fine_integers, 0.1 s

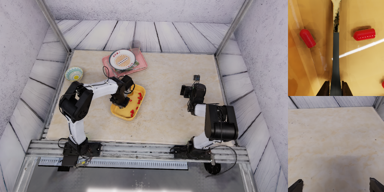R 389 -326 87, 86 -9 -49, -9 -100 2, 86. L 270 112 26, -2 1 -100, -39 -92 0, 14. Camera -165 -37 951, 48 1 -87, 3 -100 1
38874,-32612,8680,26620,-1083,15456,8640,27021,11213,2576,-30698,6305,307,1433

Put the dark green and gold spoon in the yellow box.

38884,-32611,8701,26615,-1084,15466,8640,27030,11226,2576,-30700,6297,307,2750
